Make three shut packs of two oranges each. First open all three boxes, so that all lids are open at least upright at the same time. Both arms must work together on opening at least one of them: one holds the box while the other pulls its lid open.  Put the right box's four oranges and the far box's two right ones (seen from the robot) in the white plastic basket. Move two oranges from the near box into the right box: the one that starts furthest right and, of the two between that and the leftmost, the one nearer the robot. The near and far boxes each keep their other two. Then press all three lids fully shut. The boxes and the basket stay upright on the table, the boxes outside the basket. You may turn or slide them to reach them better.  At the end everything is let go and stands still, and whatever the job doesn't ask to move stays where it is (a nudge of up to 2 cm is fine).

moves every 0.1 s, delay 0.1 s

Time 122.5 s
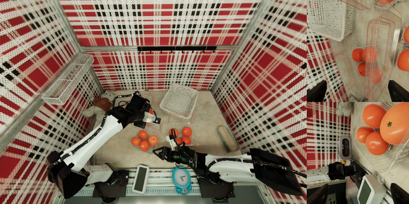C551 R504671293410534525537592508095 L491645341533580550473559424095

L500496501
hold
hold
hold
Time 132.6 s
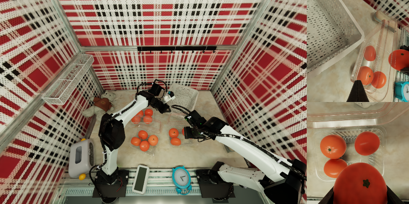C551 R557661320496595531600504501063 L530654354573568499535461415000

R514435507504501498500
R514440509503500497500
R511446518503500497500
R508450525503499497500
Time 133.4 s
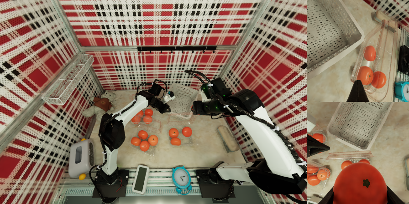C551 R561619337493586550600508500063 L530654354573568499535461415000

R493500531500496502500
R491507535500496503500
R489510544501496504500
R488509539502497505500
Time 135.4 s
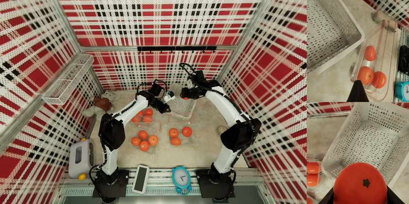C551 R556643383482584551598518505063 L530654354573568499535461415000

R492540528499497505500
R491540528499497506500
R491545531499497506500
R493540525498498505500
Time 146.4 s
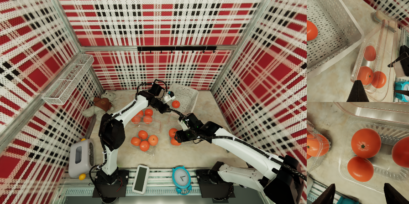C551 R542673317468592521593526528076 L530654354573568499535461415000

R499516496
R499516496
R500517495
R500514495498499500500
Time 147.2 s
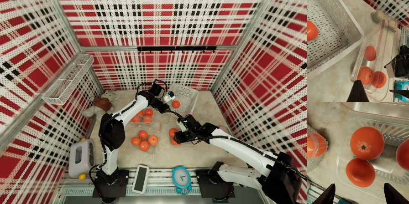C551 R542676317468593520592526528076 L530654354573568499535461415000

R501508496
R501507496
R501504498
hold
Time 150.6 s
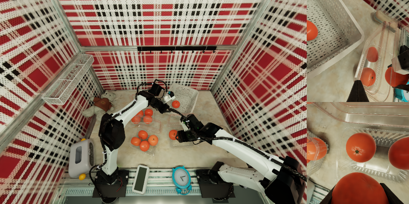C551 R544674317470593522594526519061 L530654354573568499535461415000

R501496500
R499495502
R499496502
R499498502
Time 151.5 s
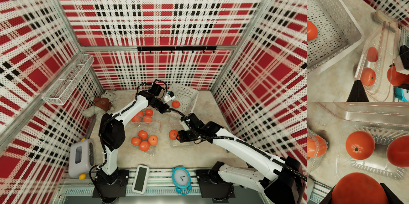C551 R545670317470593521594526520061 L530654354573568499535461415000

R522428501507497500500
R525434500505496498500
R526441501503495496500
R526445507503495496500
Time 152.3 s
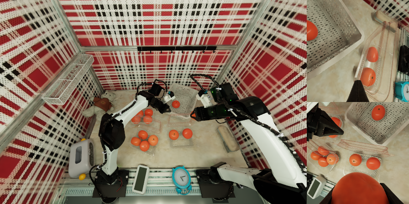C551 R560622333468586541594522527061 L530654354573568499535461415000

R508486536505492498500
R504494535505492499500
R501496526504494499500
R500498530505495500500
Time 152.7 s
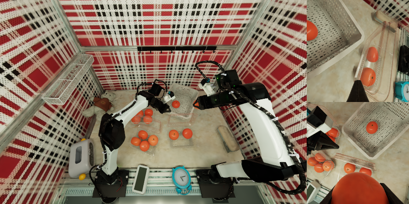C551 R563618345468585543593519532061 L530654354573568499535461415000

R499500535507495501500
R500502545509495501500
R499502538508496501500
R498504539509496501500
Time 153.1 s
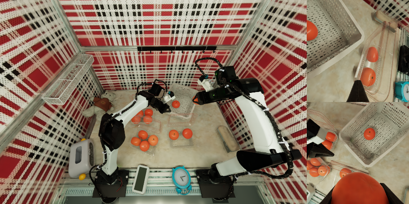C551 R564620354468583545592517535061 L530654354573568499535461415000

R497506541509496501500
R497509547510497501500
R497509540508497501500
R496511539508497501500
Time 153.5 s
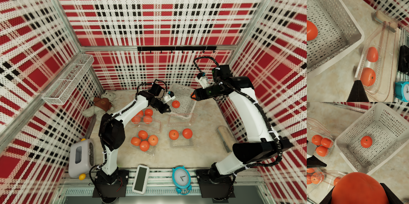C551 R565624366467581548591515538061 L530654354573568499535461415000

R497512540509497501500
R497517544509497502500
R497517537507498501500
R497522536506497501500
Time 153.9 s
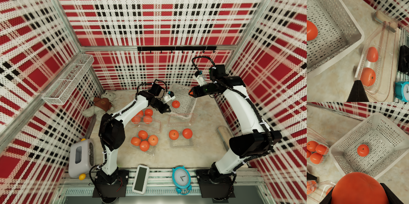C551 R565627375466578552591512540061 L530654354573568499535461415000

R496523537506497501500
R496526542507497501500
R497523534506498501500
R497526533506498501500
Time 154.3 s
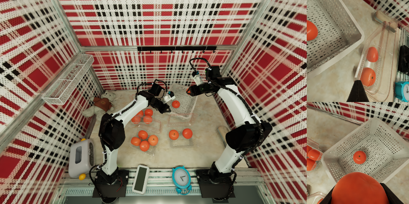C551 R564634385465576555590511542061 L530654354573568499535461415000

R497525534506497501500
R496528540507497501500
R497526533505498501500
R496526532506498501500
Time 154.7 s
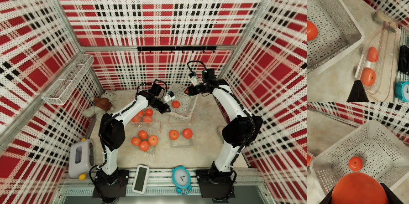C551 R564643394465575556589509544061 L530654354573568499535461415000

R497523532508498501500
R497528536508497501500
R497528529505498501500
R497532529505498501500
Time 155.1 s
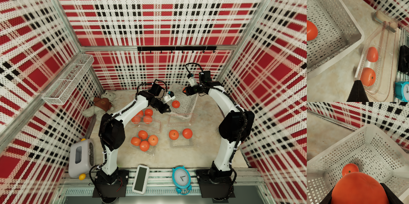C551 R564650403464572559589507546061 L530654354573568499535461415000

R497530530506498501500
R497531534507497502500
R498527527506498501500
R498528528506498501500
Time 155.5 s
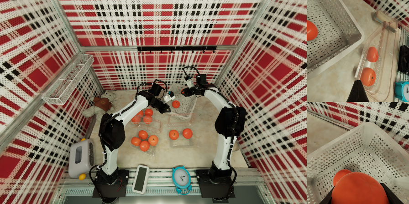C551 R564661410463572560588506547061 L530654354573568499535461415000

R497523530508497501500
R497527534509497501500
R498523528508498501500
R498525523507498501500
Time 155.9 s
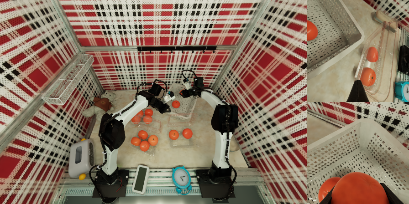C551 R564671418463570561587504548061 L530654354573568499535461415000

R498520521507498502500
R497520521507498502500
R497521519506498502500
R497516516505498501500
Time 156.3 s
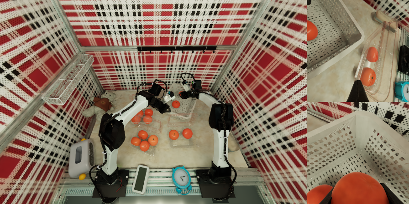C551 R565679422462568562587503549061 L530654354573568499535461415000

R497512512505498501500
R497507510505499501500
R497507508505499501500
R497510506504499502500
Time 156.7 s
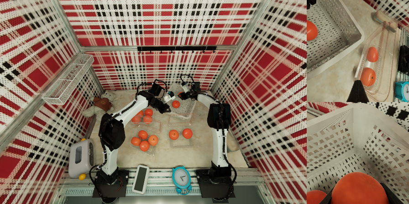C551 R565682425462567564587502550061 L530654354573568499535461415000

R497516504
R497520501
R498522499500499501521
R498521499499500501521
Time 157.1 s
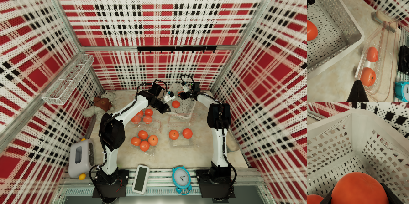C551 R564683426461565565586501550065 L530654354573568499535461415000

R498516500500500501513
R498514500
R498514499
R498515499
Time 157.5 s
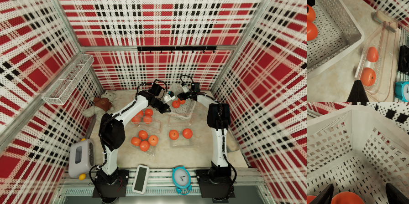C551 R564684426461565566586500550081 L530654354573568499535461415000

R498515498
R498512499
R498508499
R498502500
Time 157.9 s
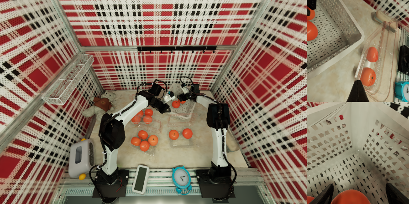C551 R564688425461565565586501550081 L530654354573568499535461415000

R498499500
R498498500
hold
hold
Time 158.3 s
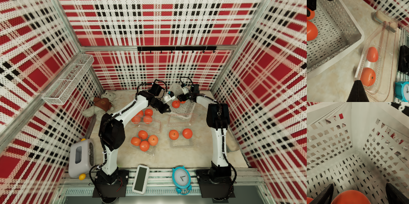C551 R564688426461565566586501551081 L530654354573568499535461415000

hold
R500484499 L500500497
R500470499 L499500495
R500457499 L499501493
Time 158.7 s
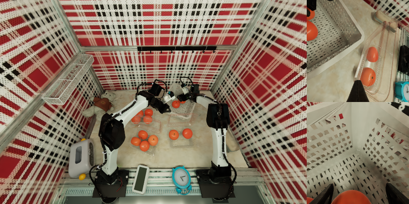C551 R564688425461565565586502550081 L530654354573568499535461415000

R501443494499501502500 L499498492
R502434487498502503500 L500493493
R503429480497503504500 L499488493503499498500
R502436484499502503500 L499485495504499498500
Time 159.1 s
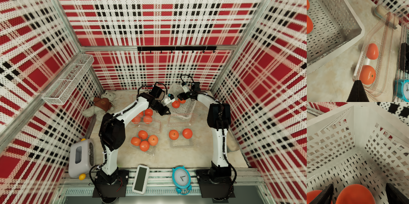C551 R564682423461568561587506549081 L530658352572570496535459416000

R503437482499503503500 L499483497504499498500
R504441478497503504500 L500484499504499498500
R504441472495504504500 L499486500504499499500
R504446478497503503500 L499486500503499499500
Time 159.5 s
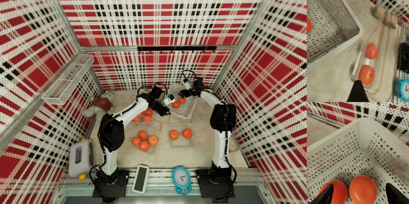C551 R564670418460570559588511547081 L530658351572569496535459416000

R504444475498503503505 L499486500503499499500
R503444471497504503505 L499487500503499498500
R503443465495505504500 L499490500
R503450471497504503500 L500495500
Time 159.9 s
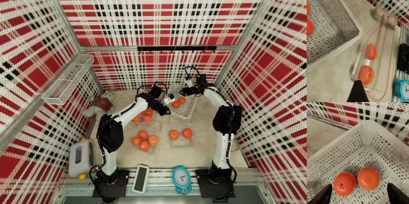C551 R564660411459572556589516543085 L530655351573569499535461415000

R503451469497504503500
R502453465496504503500 L500506500
R501451460495505503500 L500506500
R501456467497504502500 L500505500
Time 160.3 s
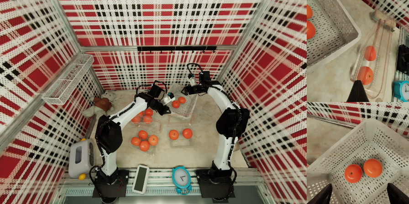C551 R565650402460574553590522538085 L530653351573568500535462415000

R500457464497504502500 L500504500
R500461460496505502500 L500504500
R500461454494506502500 L501502501
R499467461496505501500 L501502501
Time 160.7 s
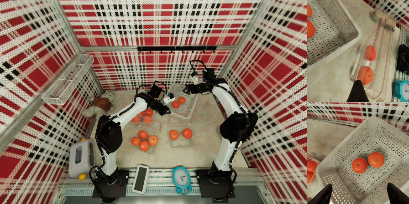C551 R565642395460575552591526533085 L529653351573568500535462415000

R498470459495505501500 L501502500
R497475455494506500500 L501502500
R497476449492507500500 L501502500
R498478458495506500500 L500502501
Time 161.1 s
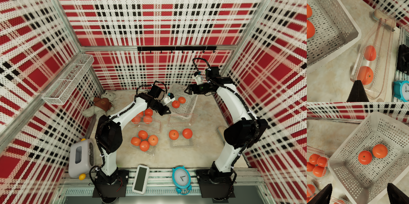C551 R564635385460577550591530528085 L530653351573568500535462415000

R499477457496507500500 L500502501
R499481455495508500500 L500502501
R498482449493509499500
R499482458495507499500
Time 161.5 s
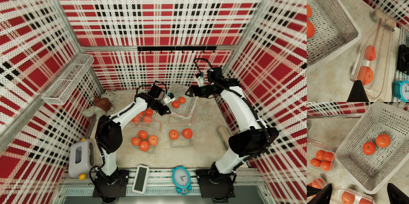C551 R562631374461579548592533520085 L530653351573568500535462415000

R499484457496509499500
R499490454495511499500
R498493447494512499500
R500490458496510499500
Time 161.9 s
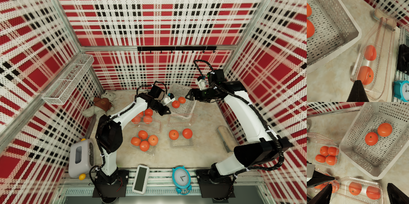C551 R560628362464581547593535512085 L530654351573568499535461415000

R501492460497512499500
R500498459497513499500
R497504451496515498500
R500498462498513498500
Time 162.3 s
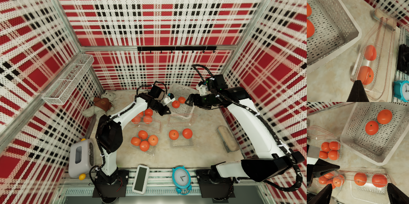C551 R557628350467583545593536502085 L530654351573568499535461415000

R502501466499515499500
R502509468499518499500
R499519462498519498500
R500509473501516499500
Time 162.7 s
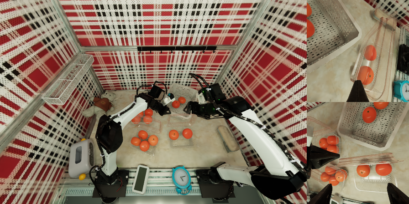C551 R554633337472585544593536490085 L530654351573568499535461415000

R502509481503518499500
R502515485504520500500
R499524480503521499500
R501515486504518500500
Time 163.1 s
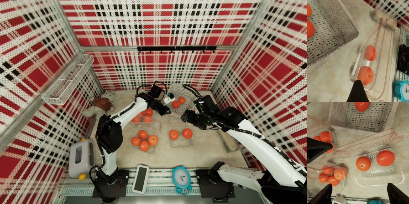C551 R550641328478587544591534477085 L530654351573568499535461415000

R502514495506519500500
R502519500507520501500
R499528497507520500500
R501518499506516500500
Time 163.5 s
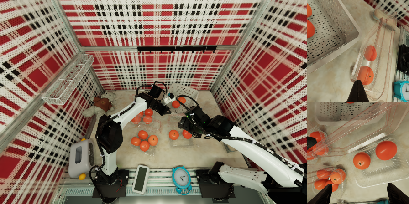C551 R548651324485588545587533464085 L530654351573568499535461415000

R500516505508516501500
R499520509508516501500
R498530507506516500500
R499523507506513499500
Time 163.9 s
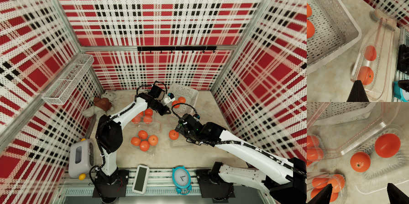C551 R546661322490587547582535454085 L530654351573568499535461415000

R499516510507512500500
R500511511508510501500
R501511510507509500500
R502510509506508499500
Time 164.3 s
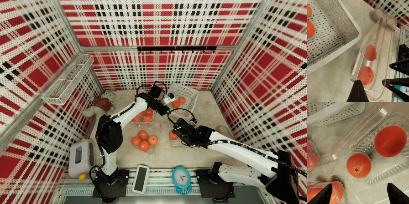C551 R544670323493587549576536446085 L530654351573568499535461415000

R502506508506506498500
R503504507505505498500
R504503506505505497500
R505503506505504497500
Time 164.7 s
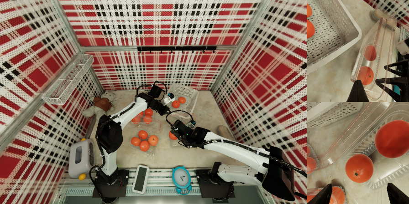C551 R542674324494586550573538443085 L530654351573568499535461415000

R505504505504504496500
R506504504504504496500
R506501504504503496500
R507498503504502496500
